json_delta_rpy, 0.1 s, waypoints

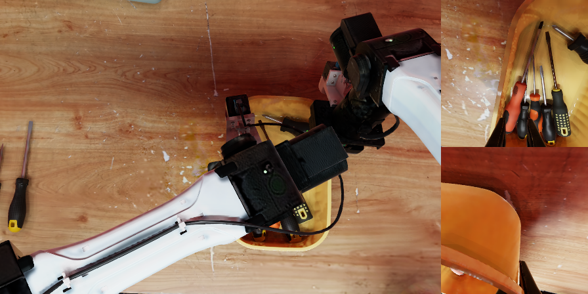R 291 -171 47, -28 19 -94, -1 -98 -20, 4. L 233 -40 96, 18 2 -98, 19 -98 1, 21. Camera 157 0 763, 18 0 -98, 4 -100 1

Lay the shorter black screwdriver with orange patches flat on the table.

{"right": {"position": {"x": 0.3, "y": -0.1, "z": 0.2}, "rotation": {"roll": 0.5, "pitch": -0.1, "yaw": -0.2}, "grip": 0.00}, "left": {"position": {"x": -2.6, "y": -17.0, "z": -4.0}, "rotation": {"roll": 0.8, "pitch": 1.8, "yaw": 2.4}, "grip": 0.22}}
